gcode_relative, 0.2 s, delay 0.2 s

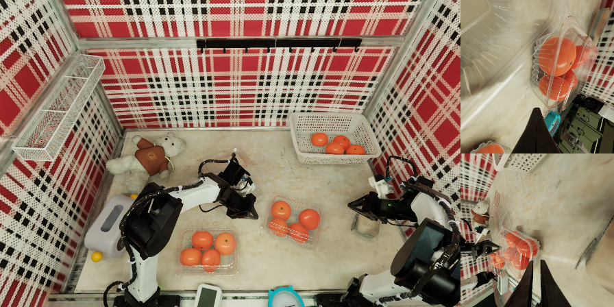R 274 -359 128, 44 54 -71, -15 -74 -66, 12. L 267 -33 71, -17 -66 -73, -16 -71 68, 0. Camera -120 55 890, 64 0 -77, -1 -100 0

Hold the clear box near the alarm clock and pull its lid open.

T1 G91 G1 X-24.3 Y10.8 Z-10.7 A4.7 B0.6 C-1.7 S10.8
T2 G91 G1 X0.3 Y0.2 Z0.2
